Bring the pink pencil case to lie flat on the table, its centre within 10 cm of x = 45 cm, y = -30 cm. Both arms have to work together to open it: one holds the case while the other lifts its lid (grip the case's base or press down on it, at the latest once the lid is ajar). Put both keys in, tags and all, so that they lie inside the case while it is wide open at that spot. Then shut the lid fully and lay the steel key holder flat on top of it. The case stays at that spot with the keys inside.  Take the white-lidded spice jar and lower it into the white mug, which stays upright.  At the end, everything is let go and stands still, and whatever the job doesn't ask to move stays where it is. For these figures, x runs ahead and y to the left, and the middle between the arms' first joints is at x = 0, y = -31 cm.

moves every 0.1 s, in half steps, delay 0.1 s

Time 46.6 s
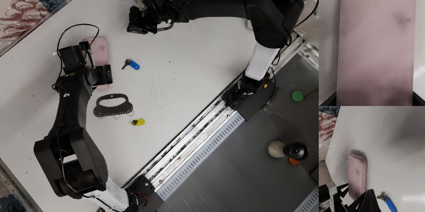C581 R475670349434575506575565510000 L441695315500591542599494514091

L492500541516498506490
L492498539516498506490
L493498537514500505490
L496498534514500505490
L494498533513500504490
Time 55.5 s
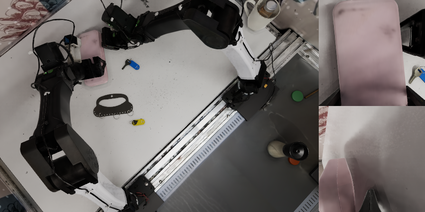C581 R445691344428569504569571516000 L440689321526581552593465508093

R532544497496500483500 L494502495
R532544497495500482500 L494502495
R532542494495500482500 L496502496
R532542494495500482500 L496502496
R532542494495500482500 L497502497
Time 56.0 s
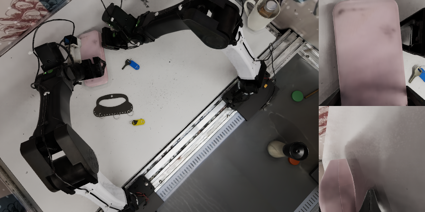C581 R445691344428569504569571517000 L440689321527582551593464508093

R532542494494500483500
R529542492494500483500
R531542490494500483500
R531542490495500482500
R531542490495500482500
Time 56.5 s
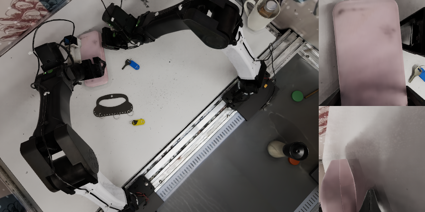C581 R445691344428569504568571517000 L441689320527582551593464508093

R529542492495500482500 L497500500499500501490
R531542493495500482500 L497500500499500501490
R539524493495500482500 L497500500499500501491
R546506494495502482500
R553488492495500482500
R556470495494502483500 L497500503
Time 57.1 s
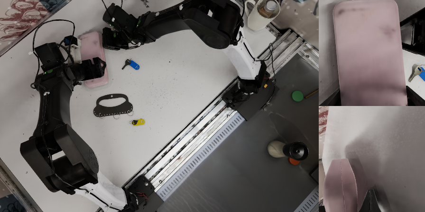C581 R447691343429571503570569517000 L441689320527582550593464509092

R554452500495502487500 L496498504
R548434506497502492500 L496498504
R554416512 L499506504501500523490
R559400516503500506500 L503512506499500543490
R562382519505500513500 L503520506498500555490
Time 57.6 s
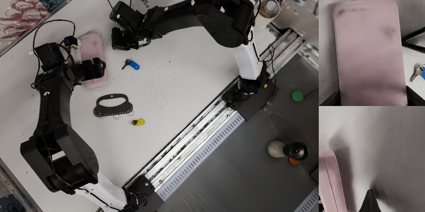C581 R461690342440580500579560513000 L440690319521584549595470510092

R555372520507498520500 L505520507500502559490
R546374518507498520500 L495514509502500542490
R543384515507498520500 L486508509504498525490
R523408510506496517500 L485502508506498514490
R506428505505496515500 L489502509506498508490
